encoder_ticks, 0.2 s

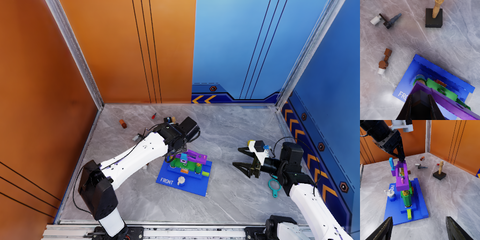R joints -6 54 30 -10 -65 -30, 248 -181 204, 46 86 -24, 88 -47 -1, 68. L joints -45 97 89 -66 -25 -56, 303 92 193, 49 12 -86, 24 -97 1, 22. Camera -135 49 872, 66 1 -75, 1 -100 -1
1977,2666,2387,1937,1310,1703,68,1534,3148,3066,1295,1766,1411,22

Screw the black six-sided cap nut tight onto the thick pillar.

1977,2666,2387,1937,1310,1703,67,1533,3147,3050,1311,1767,1414,0
